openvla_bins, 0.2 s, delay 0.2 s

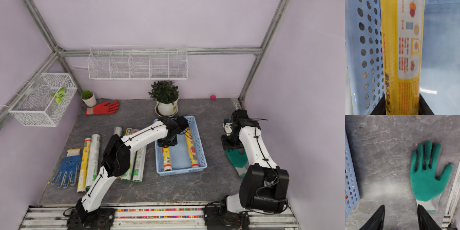R 285 159 831, 2 47 88, 100 -9 3, 46. L -41 156 914, -17 40 90, 98 -2 19, 38. Camera 879, 0 -63 -77

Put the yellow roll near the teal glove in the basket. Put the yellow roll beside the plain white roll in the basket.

129 128 128 128 128 128 125 128 130 131 127 128 128 0
